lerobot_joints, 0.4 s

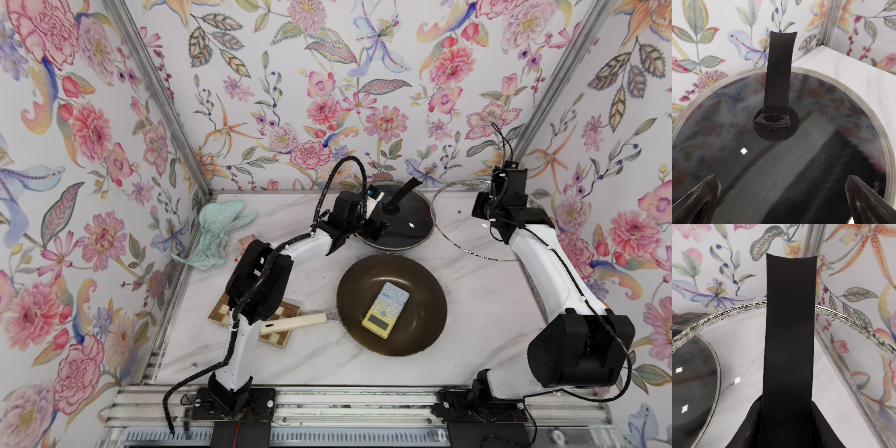R joints -2 86 80 -33 19 11, 433 -367 278, 73 -34 -60, -39 -92 5, 33. L joints -34 124 91 8 11 4, 496 -69 159, 62 -65 -43, -72 -70 1, 94. Camera -129 43 885, 63 1 -77, 1 -100 -1
{"right_j1.pos": -1.5, "right_j2.pos": 86.3, "right_j3.pos": 80.1, "right_j4.pos": -32.6, "right_j5.pos": 18.6, "right_j6.pos": 11.0, "right_grip.pos": 35, "left_j1.pos": -34.2, "left_j2.pos": 124.3, "left_j3.pos": 90.8, "left_j4.pos": 7.6, "left_j5.pos": 11.4, "left_j6.pos": 3.8, "left_grip.pos": 99}

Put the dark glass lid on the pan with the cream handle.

{"right_j1.pos": -1.5, "right_j2.pos": 86.3, "right_j3.pos": 80.1, "right_j4.pos": -32.6, "right_j5.pos": 18.6, "right_j6.pos": 11.0, "right_grip.pos": 0, "left_j1.pos": -32.0, "left_j2.pos": 128.6, "left_j3.pos": 92.6, "left_j4.pos": 14.6, "left_j5.pos": 16.5, "left_j6.pos": 4.8, "left_grip.pos": 100}
